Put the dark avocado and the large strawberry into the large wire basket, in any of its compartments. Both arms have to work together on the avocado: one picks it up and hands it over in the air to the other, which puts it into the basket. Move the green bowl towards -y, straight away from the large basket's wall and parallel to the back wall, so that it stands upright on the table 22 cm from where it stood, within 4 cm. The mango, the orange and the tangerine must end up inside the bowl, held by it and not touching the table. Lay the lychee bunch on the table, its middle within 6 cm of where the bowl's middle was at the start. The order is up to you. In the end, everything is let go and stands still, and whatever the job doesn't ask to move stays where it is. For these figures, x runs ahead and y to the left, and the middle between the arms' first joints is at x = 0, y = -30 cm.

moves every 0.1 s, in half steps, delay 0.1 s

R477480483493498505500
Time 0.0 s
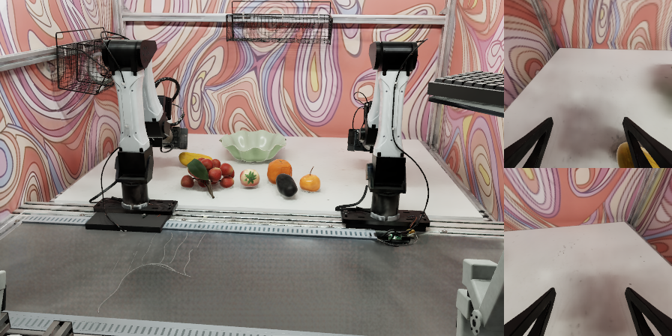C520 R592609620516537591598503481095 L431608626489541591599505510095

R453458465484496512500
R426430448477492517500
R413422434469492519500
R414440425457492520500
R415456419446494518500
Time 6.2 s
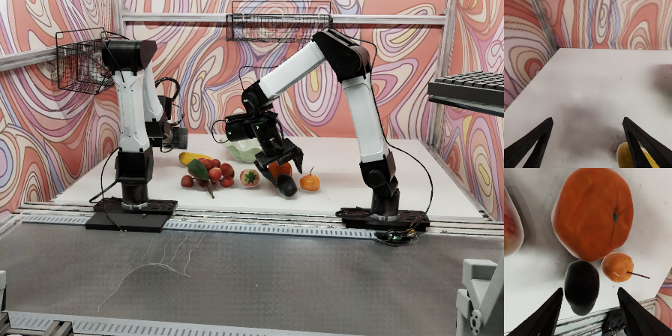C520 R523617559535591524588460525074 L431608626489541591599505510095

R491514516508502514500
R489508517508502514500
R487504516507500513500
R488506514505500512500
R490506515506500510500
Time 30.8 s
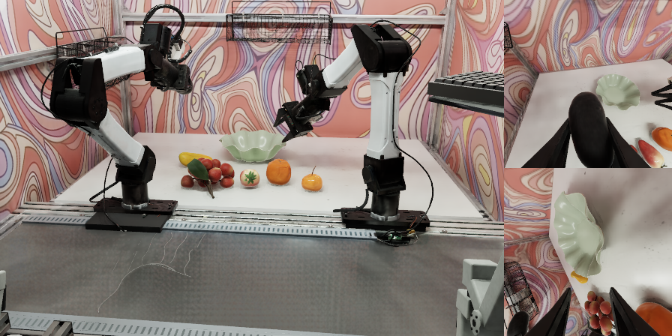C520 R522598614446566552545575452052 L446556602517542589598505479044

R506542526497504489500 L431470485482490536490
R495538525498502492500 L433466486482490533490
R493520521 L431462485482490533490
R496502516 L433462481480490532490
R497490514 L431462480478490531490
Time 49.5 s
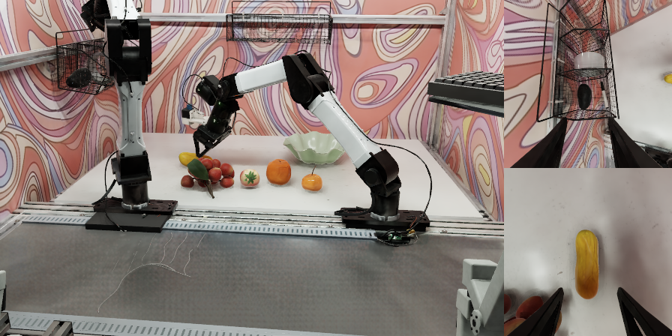C520 R463611608460586531544488589073 L396524596461564566581558491057

R471540516503496499500
R477550512
R479542509
R479528509
R482522508
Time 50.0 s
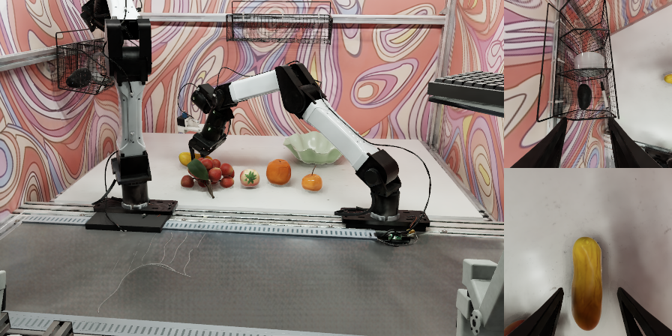C520 R459619611460586531542487590073 L396524596461564566581558491057

R484518507
R488518505
R489518503
R489520503
R488522505
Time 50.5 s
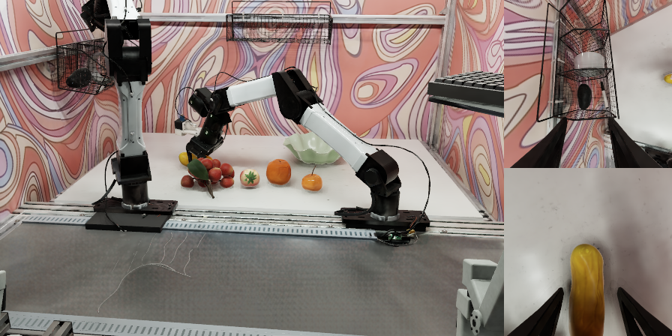C520 R456621613459586531542487590073 L396524596461564566581558491057

R492520502
R496518498
R497512496
R499508497
R499506497
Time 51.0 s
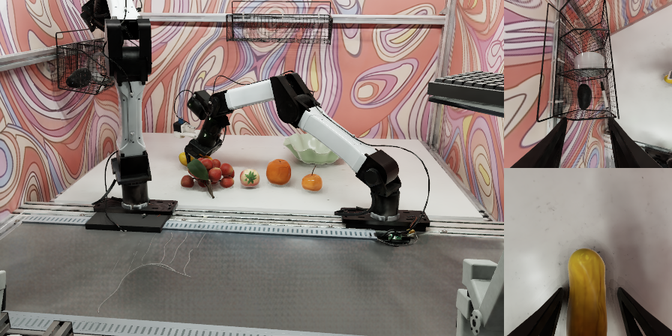C520 R455623613460586531542487590073 L396524596461564566581558491057

R499508497
R499508497
R499506497
R499506497
R501504498
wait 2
R500502500500498500460
R500502500500498500460
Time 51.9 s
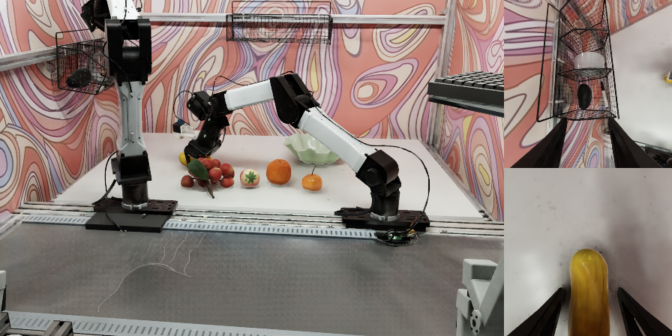C520 R455624613460586531542487590056 L396524596461564566581558491057

R500502500500498500460
R500502500500500500460
R500502500500500500460
R500502500500500500460
hold
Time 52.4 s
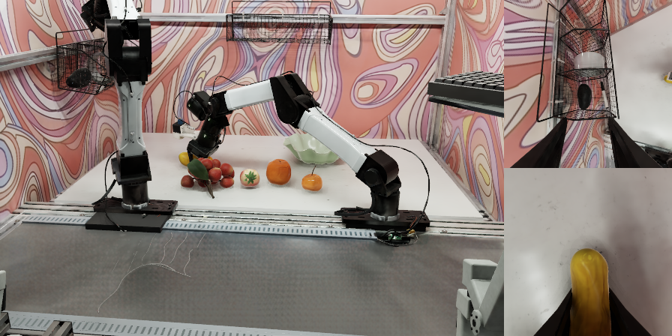C520 R455624613460586531541487590042 L396524596461564566581558491057

R517472507499502502490
R531442515499506502490
R564414521501510503490
R590384523503514504490
R614360533505518507490
R578368536509514512490
R573372533513514514490
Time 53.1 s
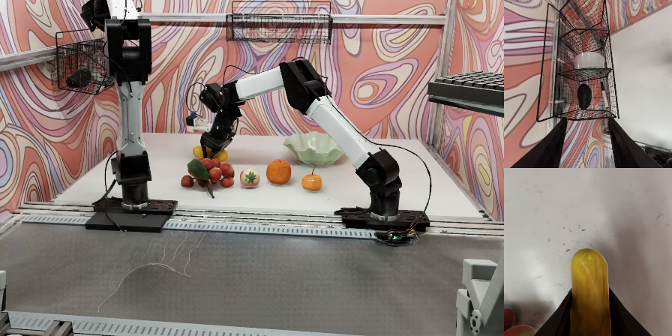C520 R470613616464587533548487587042 L396524596461564566581558491057

R579386527511514513490
R596392521509516509490
R590384527511518513490
R591384534513518514490
R566408525512514511490
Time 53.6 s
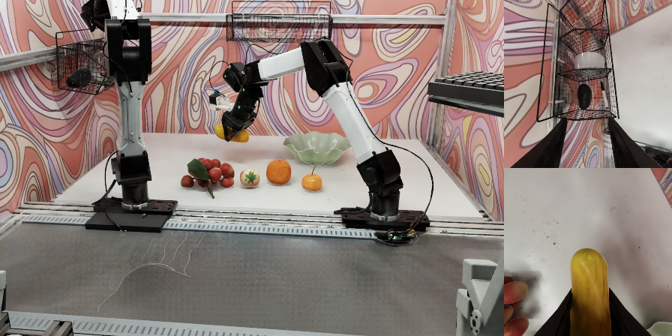C520 R487600620465585539557486581042 L396524596461564566581558491057

R558424519510512510490
R559434517509512509490
R571436516508514507490
R577428522510516508490
R584430526511518509490
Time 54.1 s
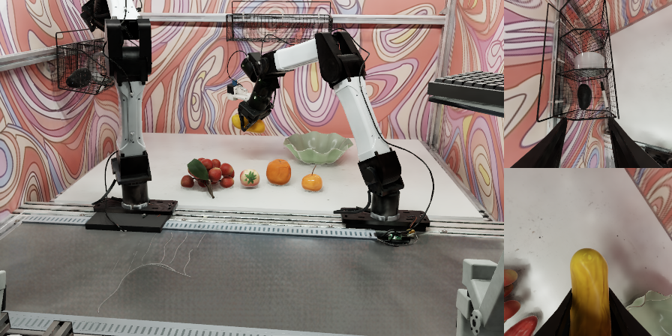C520 R499594623467584543563486576042 L396524596461564566581558491057

R583438523510518508490
R582448520508518507490
R580454521508518507490
R580462521508518507490
R580464521508520507490
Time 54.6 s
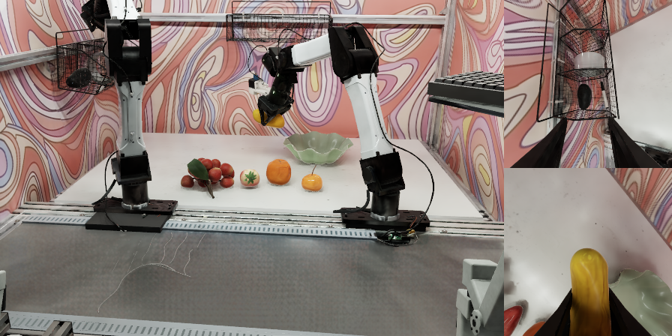C520 R515593626473585546572486568042 L396524596461564566581558491057

R579468523508520507490
R576472524509518505490
R574478523509518505490
R574482523509518505490
R573486522509518505490
